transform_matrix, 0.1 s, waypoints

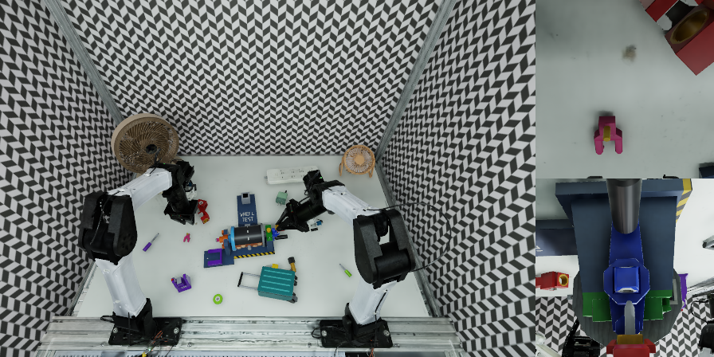R 295 -90 125, -11 75 -65, -99 -13 1, 11. L 337 243 76, -11 -2 -99, -8 -100 3, 28. Camera -114 -60 871, 64 1 -77, 1 -100 -1
right matrix: 0.080 -0.991 -0.108 0.295 -0.645 -0.134 0.752 -0.090 -0.760 0.010 -0.650 0.125; gripper: 0.011
left matrix: 0.990 -0.085 -0.110 0.337 -0.088 -0.996 -0.023 0.243 -0.108 0.032 -0.994 0.076; gripper: 0.028

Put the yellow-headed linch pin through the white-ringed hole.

right matrix: 0.075 -0.991 -0.112 0.296 -0.643 -0.134 0.754 -0.090 -0.762 0.016 -0.647 0.125; gripper: 0.000
left matrix: 0.984 -0.070 -0.167 0.329 -0.070 -0.998 0.003 0.256 -0.166 0.009 -0.986 0.067
